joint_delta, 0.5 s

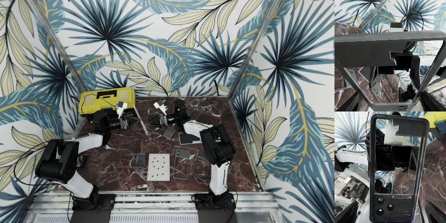R joints 24 111 68 32 -77 38, 338 29 216, -21 98 -4, 64 11 -76, 93. L joints -9 95 44 52 68 -52, 352 90 227, 22 -97 -1, -59 -14 79, 83. Camera -110 -61 878, 62 -1 -78, -1 -100 0

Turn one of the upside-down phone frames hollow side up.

L504496510517506512489
